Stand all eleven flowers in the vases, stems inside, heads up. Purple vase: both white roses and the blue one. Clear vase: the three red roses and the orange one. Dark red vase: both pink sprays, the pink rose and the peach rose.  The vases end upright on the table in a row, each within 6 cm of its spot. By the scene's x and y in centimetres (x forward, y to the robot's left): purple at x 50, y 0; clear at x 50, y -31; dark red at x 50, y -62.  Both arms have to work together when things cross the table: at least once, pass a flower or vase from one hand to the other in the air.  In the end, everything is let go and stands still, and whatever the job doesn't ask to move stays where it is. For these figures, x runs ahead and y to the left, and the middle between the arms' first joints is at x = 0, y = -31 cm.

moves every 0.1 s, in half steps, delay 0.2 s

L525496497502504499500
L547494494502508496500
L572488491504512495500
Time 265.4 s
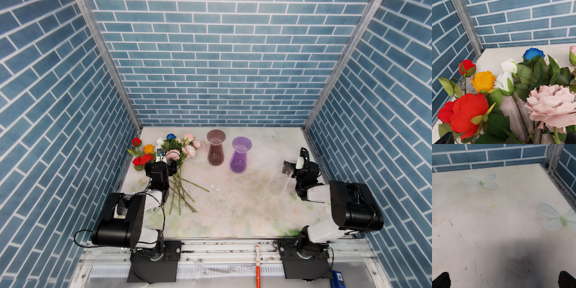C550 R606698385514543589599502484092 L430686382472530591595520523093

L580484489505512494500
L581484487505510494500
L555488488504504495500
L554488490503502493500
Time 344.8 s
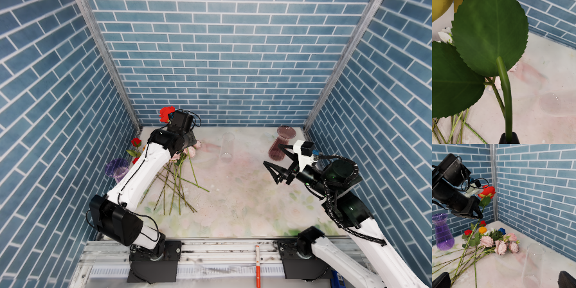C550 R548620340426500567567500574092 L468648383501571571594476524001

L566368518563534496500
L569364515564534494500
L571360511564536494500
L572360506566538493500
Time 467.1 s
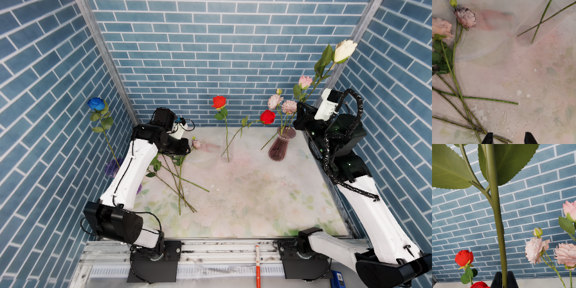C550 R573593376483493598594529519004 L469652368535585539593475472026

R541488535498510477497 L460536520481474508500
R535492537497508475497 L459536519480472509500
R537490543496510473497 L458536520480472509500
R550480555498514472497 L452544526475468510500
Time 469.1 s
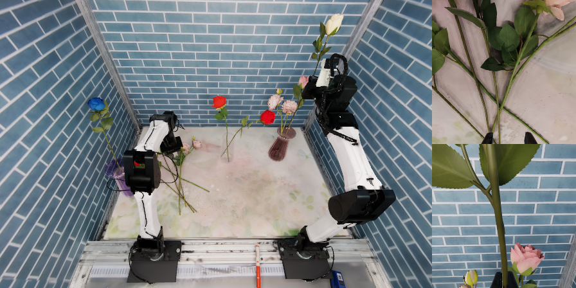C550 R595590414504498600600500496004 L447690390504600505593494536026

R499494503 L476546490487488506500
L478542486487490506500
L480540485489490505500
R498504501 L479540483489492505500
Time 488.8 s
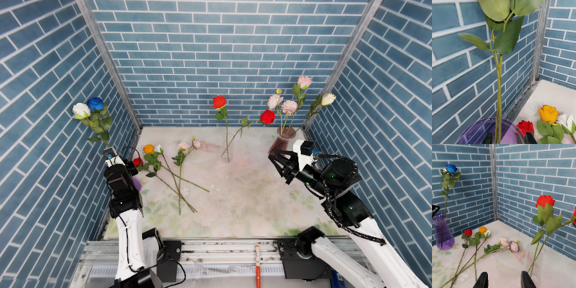C550 R548620341426500567567501574028 L399650356445517582583501555026

L539512483459488462500
L536518485457484459500
L531538486450480457500
L531550486449480458500
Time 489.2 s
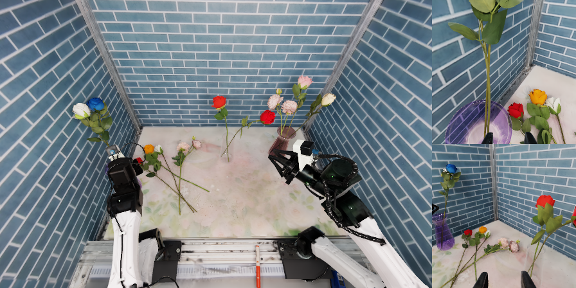C550 R548620341426500567567501574028 L406648355448533579583498555026

L537550487450480459500
L539546485453480460500
L541544489453480460500
L542544490453478460500
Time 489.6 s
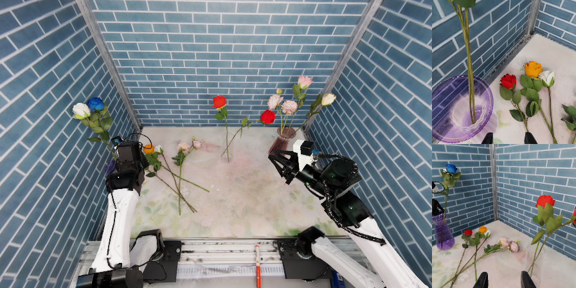C550 R548620341426500567567501574028 L412654358454559566580495560026

L546546490455480460500
L549548490457482459500
L548554489454482459500
L546556490454482459500
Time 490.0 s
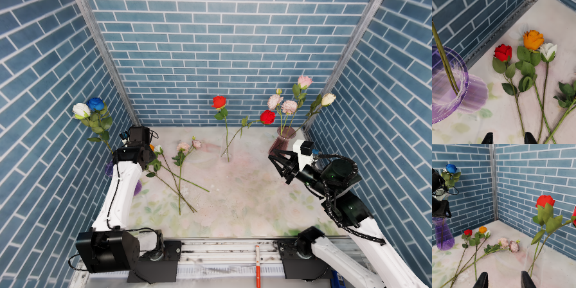C550 R548620341426500567567501574028 L419660363463579548575495566026

L545564491453484457500
L544570486453486457500
L537576487457486459500
L533580484458486461500
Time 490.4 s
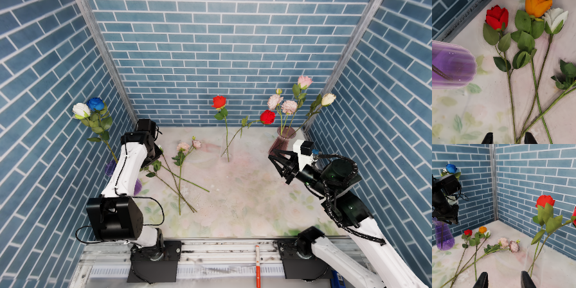C550 R548620341426500567567501574028 L425670367476593528570496572026

L522564482466486468500
L516562484473488475500
L511554485479490480500
L509554484484490484500
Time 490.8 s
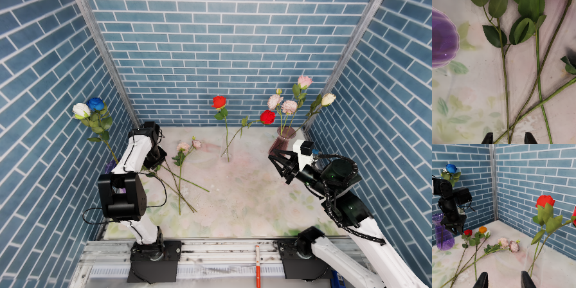C550 R548620341426500567567501574028 L430684368491599510567498575026

L505558482484490487500
L504552481483492490500
L501540484487492492500
L499532481488494494500
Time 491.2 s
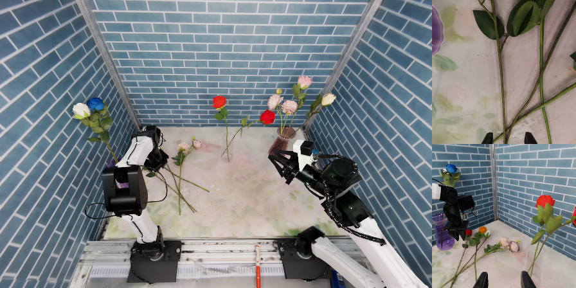C550 R548620341426500567567501574028 L431692368497600506565497576026

L498528480489494495500
L497526478489494495500
L497526478489494495500
L497526478488494496500
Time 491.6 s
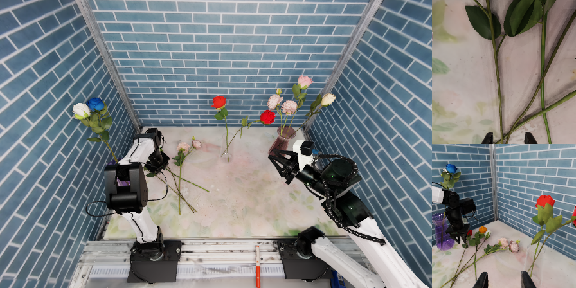C550 R548620341426500567567501574028 L432697369499600505565497576026

L497526478488494496500
L496520476488494496500
L496514473488494496500
L497508475488494496500
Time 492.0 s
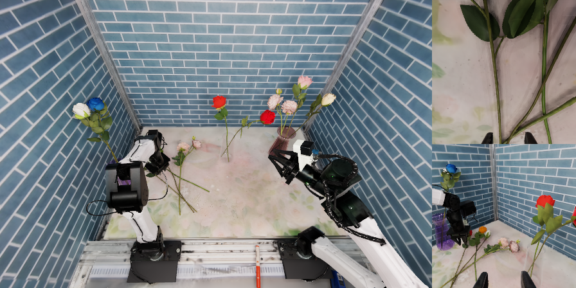C550 R548620341426500567567501574028 L432699369499600505565496576026

L496508473488494496500
L496508473488494496500
L498508472488494496500
L499506474488494496500
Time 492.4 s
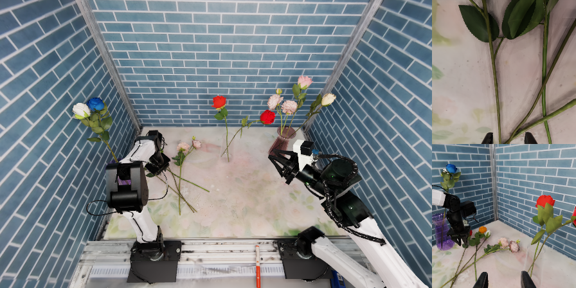C550 R548620341426500567567501574028 L432700369499600506565496576026

L500504478489496498500
L501502484492498498500
L500500490
hold
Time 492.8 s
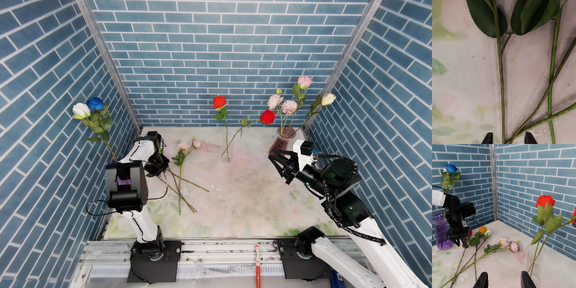C550 R548620341426500567567501574028 L431701367500600502563498578026

hold
hold
L498498504
L499498503
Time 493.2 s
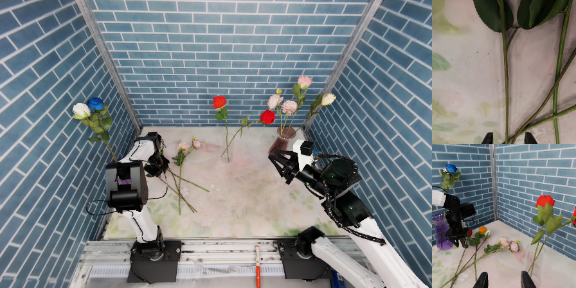C550 R548620341426500567567501574028 L431701366501600500563500578026

L501498504
L501498504
L501498504
L501498504
L501498504
L500514507503500501500
L501530509506498501500
L502552503
L503566501
L502552503
L501544509
L501538509
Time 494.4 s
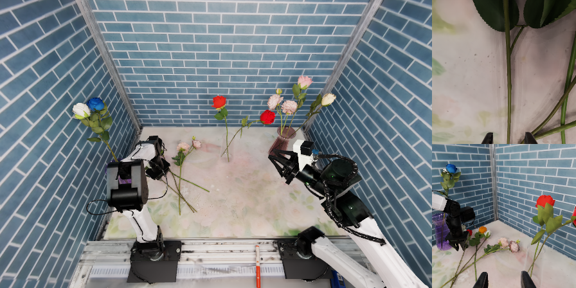C550 R548620341426500567567501574028 L431708365501600500562500579026

L502540503
L503534501
L501528502
L501524502
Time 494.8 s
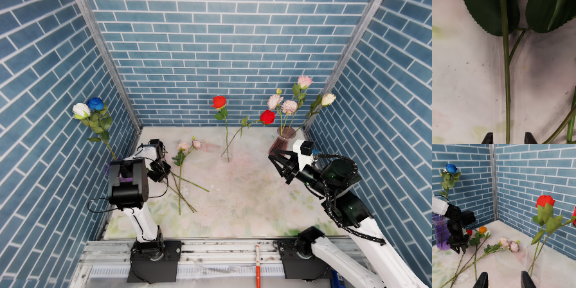C550 R548620341426500567567501574028 L431713365501600501562499579026

L502528499
L502526496497500499500
L502526496
L504524495
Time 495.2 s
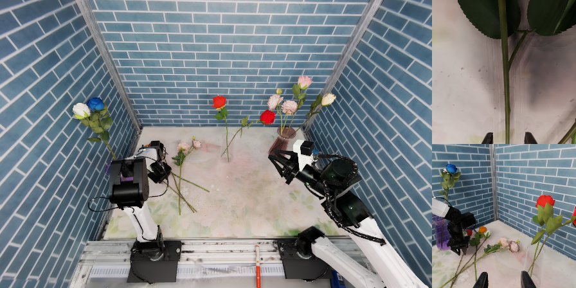C550 R548620341426500567567501574028 L431715366500600502562498579026

L504522495
L504518495
L504514495
L504512495
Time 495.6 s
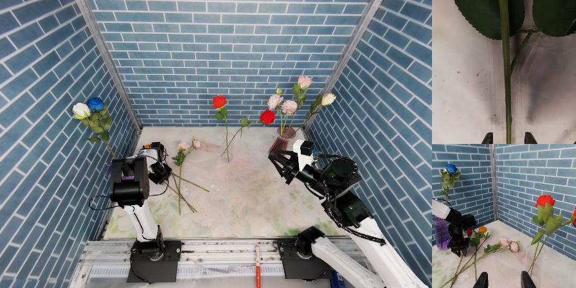C550 R548620341426500567567501574028 L431718365501600501562499579026

L504512495
L503510493
L504510495
L504508495
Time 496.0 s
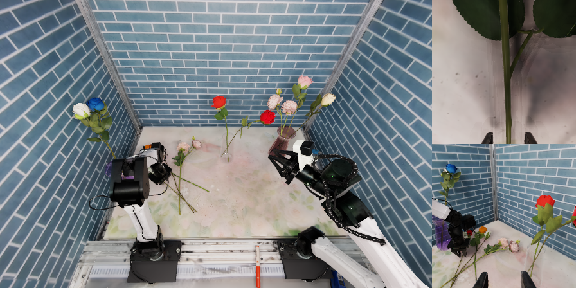C550 R548620341426500567567501574028 L431718365501600501562499579026

L503506498
hold
hold
hold
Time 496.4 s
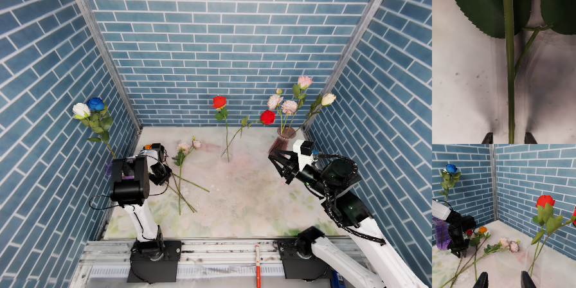C550 R548620341426500567567501574028 L431719365501600501561499579026

hold
L499500498497500499474
L499500498497500499474
L500500500498500501491
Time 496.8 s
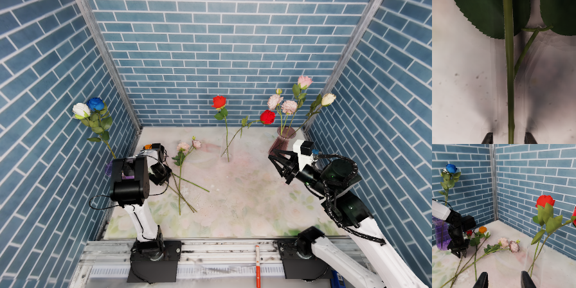C550 R548620341426500567567501574028 L431719365501600501561499579018

hold
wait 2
L498476501
L498454501
L500408500
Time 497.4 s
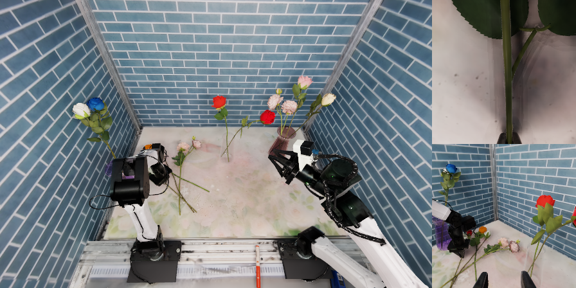C550 R548620341426500567567501574028 L431719365501600501561499579004

L501370502503502501497
L511340502514506503497
L525330497521512502497
L543352492528520505497
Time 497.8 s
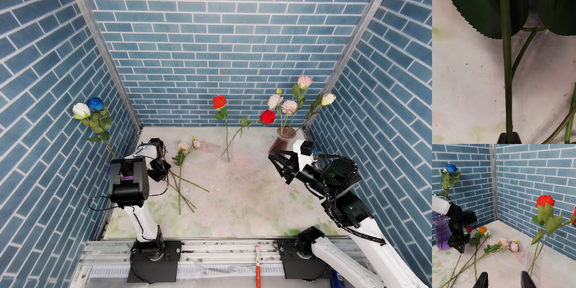C550 R548620341426500567567501574028 L431709367501600501561499579004

L553374495532524507497
L556394500537526508497
L552396512543526509497
L551394521548526510497
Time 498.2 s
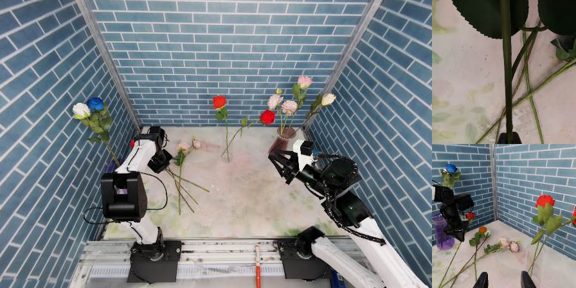C550 R548620341426500567567501574028 L439688368500599515568489572004

L549392529554528511497
L550388533558528511497
L550384536560528509497
L551382538560526509497
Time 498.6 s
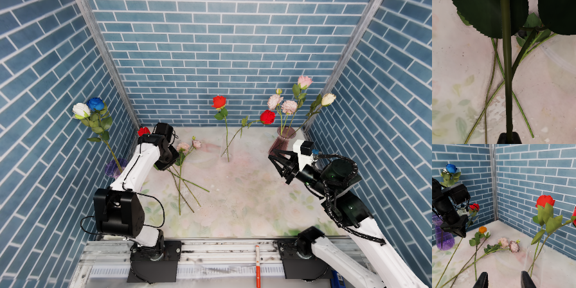C550 R548620341426500567567501574028 L449676368501595532578479559004

L552380540560526509497
L553376541563528510497
L551368542566528508497
L552362540568528506497
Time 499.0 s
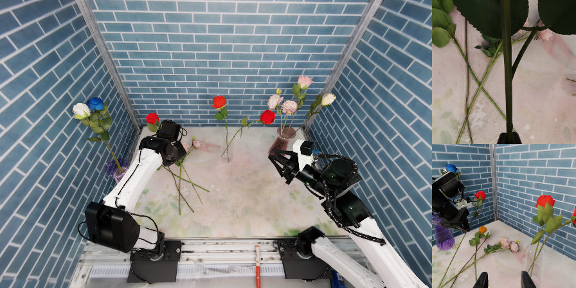C550 R548620341426500567567501574028 L458664371504586551586471542004

L555358540569526505497
L556354539571526507497
L556350539571526507497
L555346537571526504497
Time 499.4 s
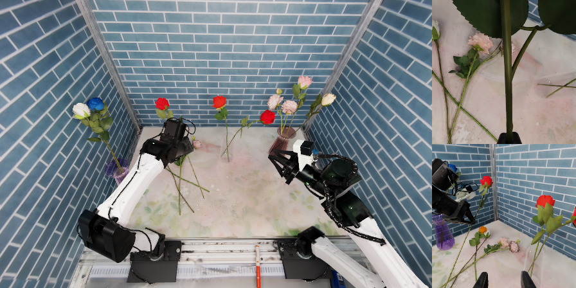C550 R548620341426500567567501574028 L467652375510572568592467522004

L556340534573526503497
L557336529574528502497
L538360520560520499497
L537356518560520499497
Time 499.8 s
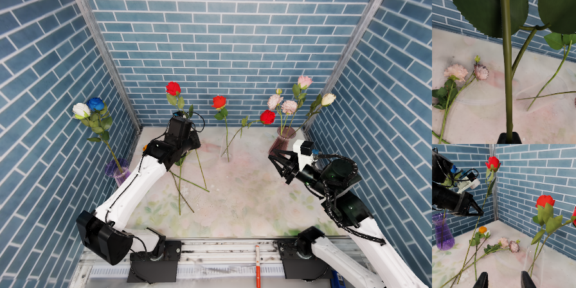C550 R548620341426500567567501574028 L477640380518556581595468501004

L543350516563522500497
L557338516569526498497
L544362511558522496497
L545364512558522499497
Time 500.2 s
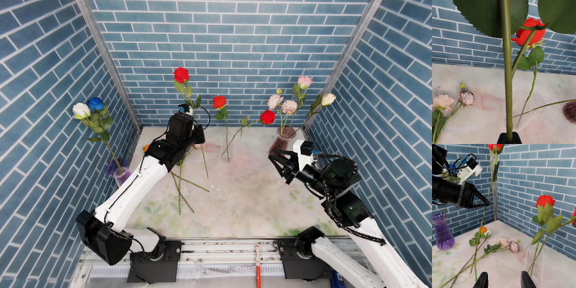C550 R548620341426500567567501574028 L483629383526540588595472485004

L550364512559524501497
L564350514566530500497
L571344514568532499497
L571352521565530499497
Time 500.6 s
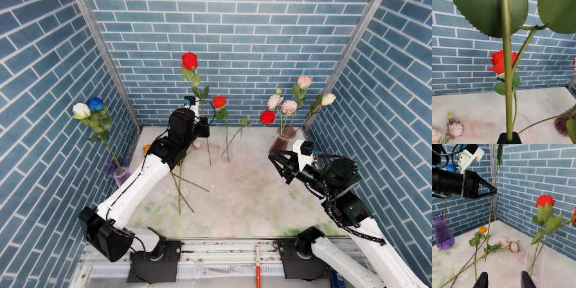C550 R548620341426500567567501574028 L490618386534525591593478471004

L571364529562528498497
L560382524554522497497
L553402527545518495497
L543414524538512495497
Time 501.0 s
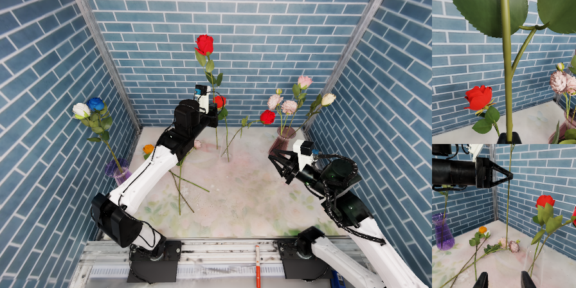C550 R548620341426500567567501574028 L503606395547507588588488454004

L536418521534510493497
L529424514531508493497
L519428504529508492497
L516430499527506493497
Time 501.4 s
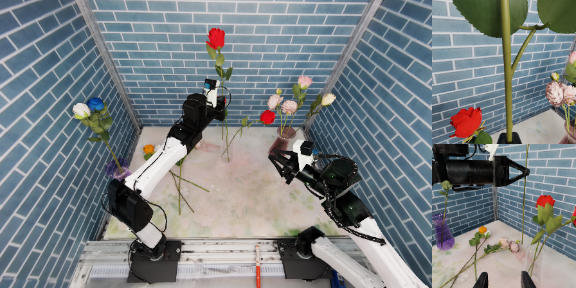C550 R548620341426500567567501574028 L508605401550502587586492450004

L512430496527504493497
L510432498524504493497
L510436498524504493497
L510438498523504494497
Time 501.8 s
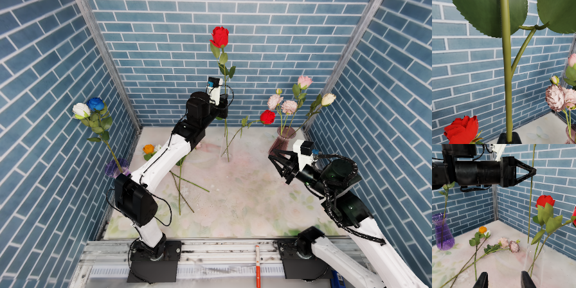C550 R548620341426500567567501574028 L511604404551500586586493449004

L510438498523504494497
L509438496521504492497
L506436491521504492497
L503436486521504492497
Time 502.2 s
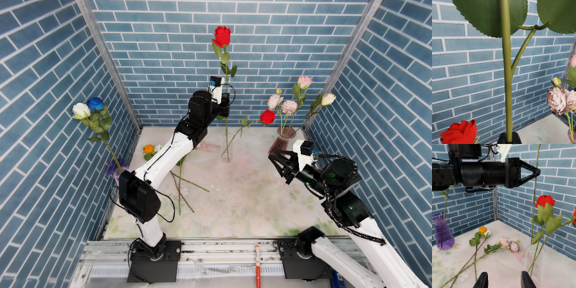C550 R548620341426500567567501574028 L513605407551500586586493449004

L503434483521504492497
L502434482521504492497
L500434483521504492497
L500434483521504492497
L501440484520504494497
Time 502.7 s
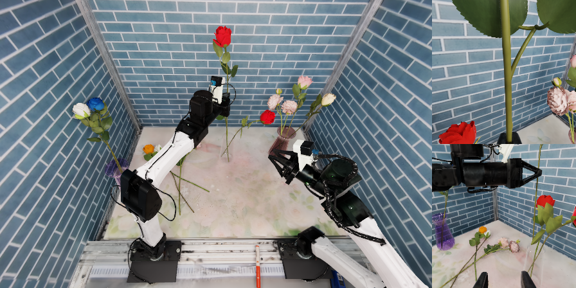C550 R548620341426500567567501574028 L513605407551500586586493449004

L500452486515502494497
L498468490510500498497
L497484492
L495490493
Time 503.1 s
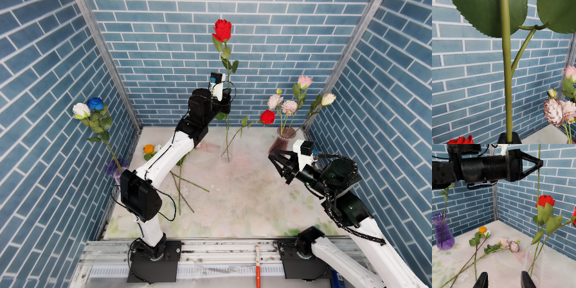C550 R548620341426500567567501574028 L514599406552492585585495447004

L494492495
L494494495
L495494496
L496496498
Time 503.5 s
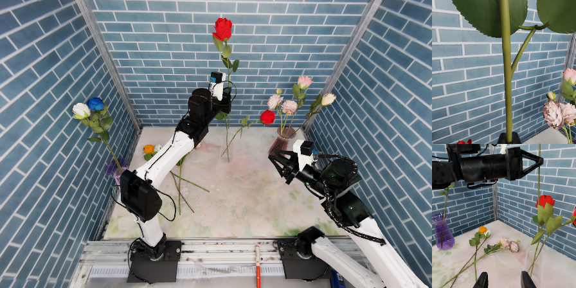C550 R548620341426500567567501574028 L514598406553490585585496447004

hold
L498504501
L498504501
L500506500
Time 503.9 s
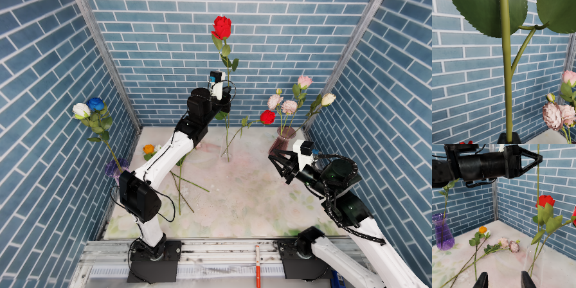C550 R548620341426500567567501574028 L514596405552490585585496447004

L500506500
L500504500
L500504500
L500506500
L500504500
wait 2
L505524507496500501497
L509542513491500501497
L515570521488500504497
L521594530485500506497
L518584529486500505497
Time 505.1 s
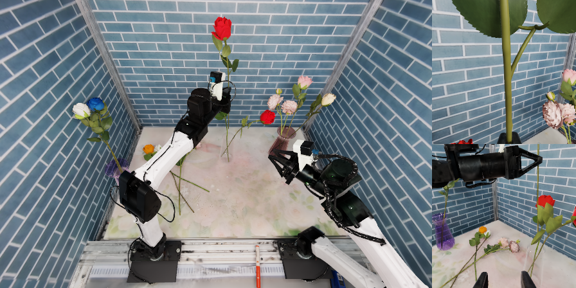C550 R548620341426500567567501574028 L514598405553491585585496447004

L516590533487500499497
L515600539488500496497
L512590535489500495497
L503594539489500491497
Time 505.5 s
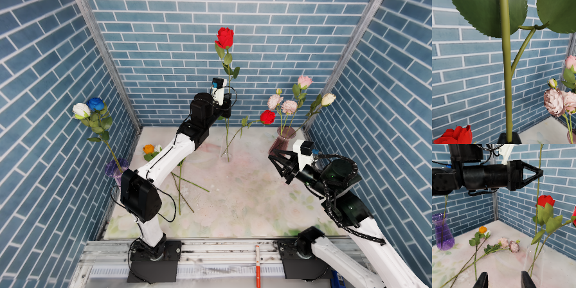C550 R548620341426500567567501574028 L515608407553497585585495447004

L492594537490502482497
L492576530493502483497
L481582533492502481497
L476580532494502477497
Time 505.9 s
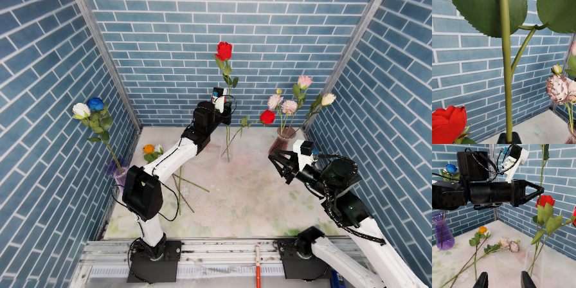C550 R548620341426500567567501574028 L515621410553501585584489447004

L479570526496502481497
L483580524495502482497
L486584522497502482497
L489570520498502487497
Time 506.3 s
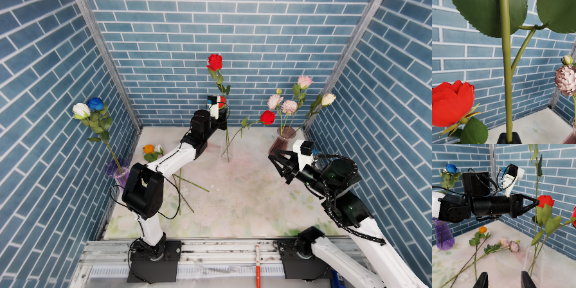C550 R548620341426500567567501574028 L512629412553499585583482448004

L489580520496500488497
L491578516498500490497
L492566513499500491497
L493572515498500494497
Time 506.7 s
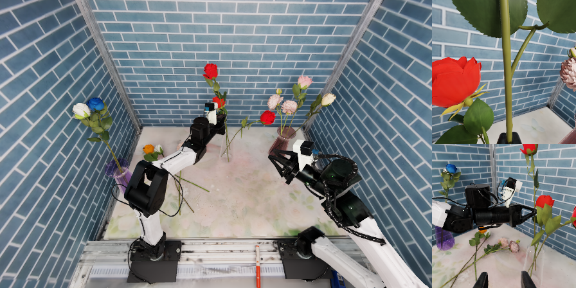C550 R548620341426500567567501574028 L511638412553498585582476448004

L493568515498500494497
L494568512498500494497
L494560512
L492556510
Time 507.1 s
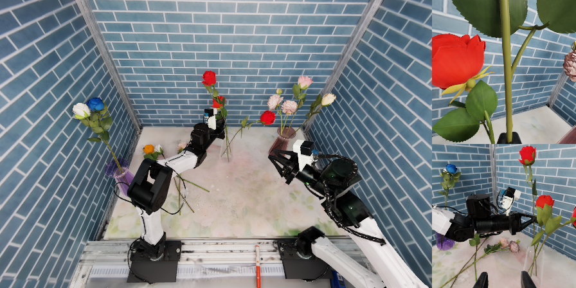C550 R548620341426500567567501574028 L511645413553496585581474448004

L492550510
L492552510
L492556510494500499497
L494556509493500500497
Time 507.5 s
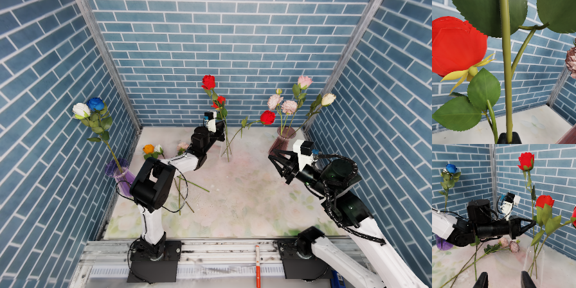C550 R548620341426500567567501574028 L511648413553495585581474448004

L494556509493500500497
L494558509493500500497
L494556509493500500497
L494550509493500500497
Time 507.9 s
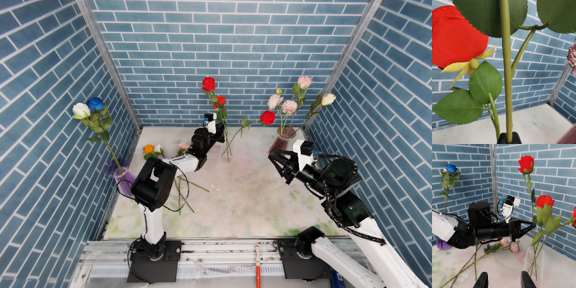C550 R548620341426500567567501574028 L511651413553496585581473448004

L494542509
L494540509
L494540509
L494540509
